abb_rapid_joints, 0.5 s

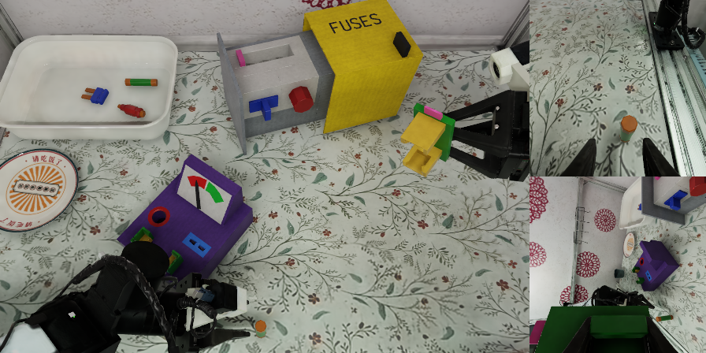R joints -14 83 84 -79 -73 2, 284 -205 323, 29 91 -28, 13 -33 -94, 40. L joints -44 65 17 9 37 24, 125 41 82, 2 -87 -50, -100 -4 2, 40. Camera 15 5 708, 49 -1 -87, -1 -100 0
T_ROB_R: MoveAbsJ [-13.8,82.6,83.9,-79.4,-73.3,2.0], vmax, fine, tool0;
T_ROB_R: g_MoveTo 39.9;
T_ROB_L: MoveAbsJ [-43.6,64.9,16.6,8.6,37.1,24.1], vmax, fine, tool0;
T_ROB_L: g_MoveTo 39.7;

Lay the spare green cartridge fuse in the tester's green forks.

T_ROB_R: g_MoveTo 0.0;
T_ROB_L: MoveAbsJ [-44.3,67.9,13.4,14.3,37.8,26.6], vmax, fine, tool0;
T_ROB_L: g_MoveTo 40.3;
